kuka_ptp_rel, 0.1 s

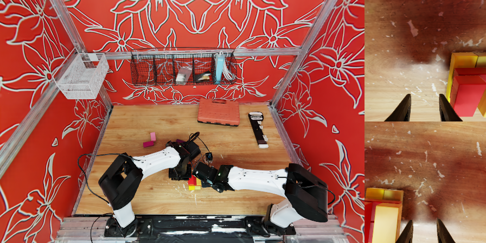R joints 62 92 49 -33 23 53, 205 -64 50, 46 3 -89, 10 -99 1, 33. L joints -48 102 66 -56 0 -47, 200 77 51, -2 1 -100, -1 -100 -1, 35. Camera -107 53 869, 63 1 -78, -1 -100 -2

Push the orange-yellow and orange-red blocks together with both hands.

R: PTP_REL {A1 0.06, A2 0.04, A3 0.01, A4 0.01, A5 0.00, A6 0.03}
R: GRIP(72.6)
L: GRIP(74.9)
